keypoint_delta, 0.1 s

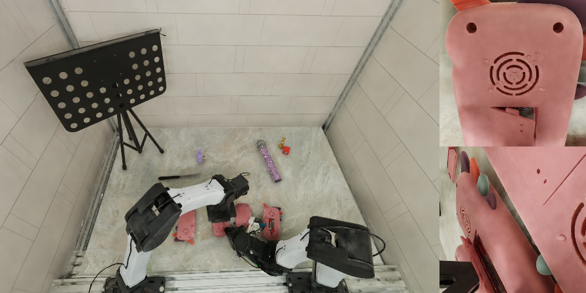R 57 870 292, -54 56 64, 35 83 -43, 0. L 28 855 330, 0 100 -2, 98 0 18, 5. Camera 902, 2 78 63, 100 -3 0

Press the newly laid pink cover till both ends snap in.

R502503499503506499503505499 L500509500496501500505501502
